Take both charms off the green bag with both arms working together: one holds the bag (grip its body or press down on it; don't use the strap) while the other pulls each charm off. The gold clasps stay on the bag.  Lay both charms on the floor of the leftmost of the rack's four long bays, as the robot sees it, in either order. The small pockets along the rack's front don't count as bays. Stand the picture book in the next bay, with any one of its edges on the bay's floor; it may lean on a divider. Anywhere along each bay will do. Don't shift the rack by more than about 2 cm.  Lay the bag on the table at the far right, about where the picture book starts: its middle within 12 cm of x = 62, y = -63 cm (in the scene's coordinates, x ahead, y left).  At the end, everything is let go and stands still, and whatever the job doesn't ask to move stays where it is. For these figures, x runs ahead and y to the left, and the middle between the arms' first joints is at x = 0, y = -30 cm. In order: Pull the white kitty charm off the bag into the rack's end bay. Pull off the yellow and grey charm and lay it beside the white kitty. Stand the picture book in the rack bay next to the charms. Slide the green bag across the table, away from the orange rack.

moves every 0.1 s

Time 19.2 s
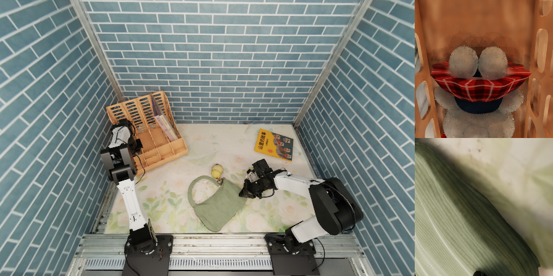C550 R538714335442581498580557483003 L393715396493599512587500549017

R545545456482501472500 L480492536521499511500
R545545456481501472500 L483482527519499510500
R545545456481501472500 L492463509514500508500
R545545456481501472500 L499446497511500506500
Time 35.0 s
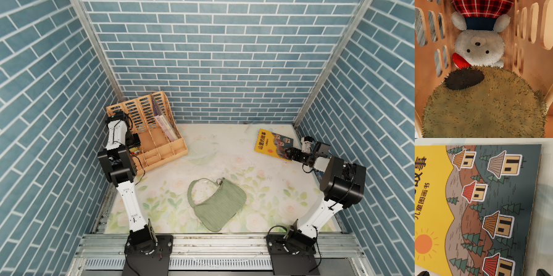C550 R621707396483563576594534492079 L395699391494599509587501549044

R522514529509497496500 L501542493492499496490
R518515524507497497500 L502543492492499496490
R512513516505497498500 L502537492492499496490
R507509510504498498500 L502532492493499496490
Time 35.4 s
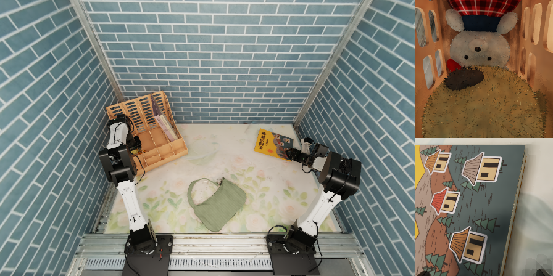C550 R626716402483561577594533494079 L395705391495600507587501549044

R503506507503498499500 L502526491493499496490
R501507505502498499500 L502523491494499497490
R498516499498499501500 L502522490493499497514
R496524493495499504500 L502522490493499497507
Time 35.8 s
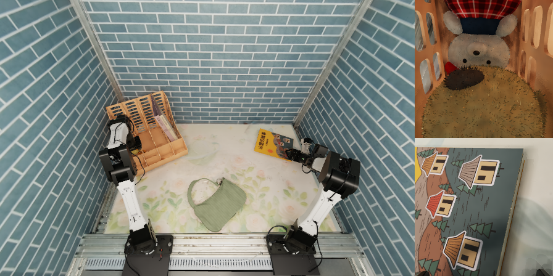C550 R627716403484560579595532495079 L395705391495600508587501549049

R493531488491500506500 L502515490494499497506
R491538482488501507500 L503508490494499497500
R491537482487501507500 L503502490495500497500
R491537481487501507500 L503496491496499498500
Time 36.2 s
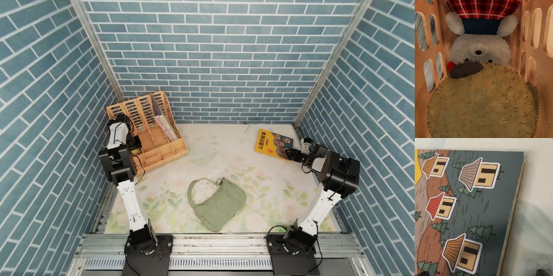C550 R627716403484559579595532496079 L395704391495600508587500549051

R491537481487501507500 L502494491496499498506
R491537481487501507500 L502492491496499498506
R491537481487501507500 L502493491496499498510
R491537481487501507500 L503497490496499498506
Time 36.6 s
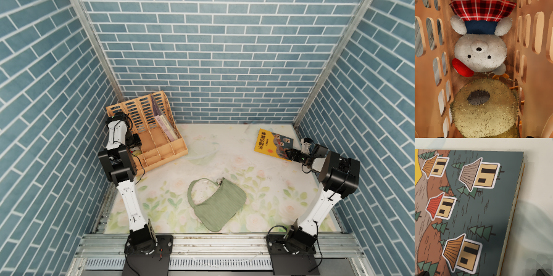C550 R627716403484559579595532496079 L395701392495599509587500549059

R491537481487501507500 L503503489495499498500
R491537481487501507500 L503504489495499498500
R491537481487501507500 L503504490496499498500
R491537481487501507500 L503504491496499498500
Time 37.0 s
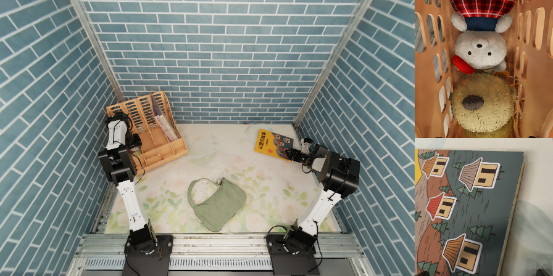C550 R627716403484559579595532496079 L395700391495600508587500549062

R491537481487501507500 L502504491496499498500
R491537481487501507500 L503504490496499498500
R491537481487501507500 L502504491496499498500
R491537481487501507500 L503504491496499498500
R491537481487501507500 L503504490496499498500
R491537481487501507500 L502504491496499498500
R491537481487501507500 L502504491496499498500
R491537481487501507500 L503504491496499498500
R491537481487501507500 L502504491496499498500
R491537481487501507500 L502504491496499498500
R491537481487501507500 L502504491496499498500
R491537481487501507500 L502504491496499498500
R491537481487501507500 L502504491496499498500
R491537481487501507500 L502504492497499499500
R491537481487501507500 L501504494
